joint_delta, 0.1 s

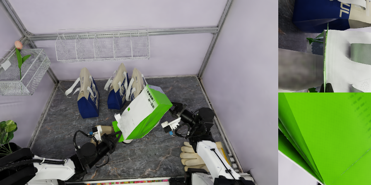R joints -6 60 24 38 -53 -107, 310 -208 255, 70 72 2, -24 21 95, 0. L joints -57 79 10 62 -14 -88, 223 32 133, 73 -67 -15, 7 -14 99, 2. Camera -88 -67 824, 64 -1 -77, -4 -100 -2

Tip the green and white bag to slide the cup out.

R503497508506489501500 L498504501489497505498
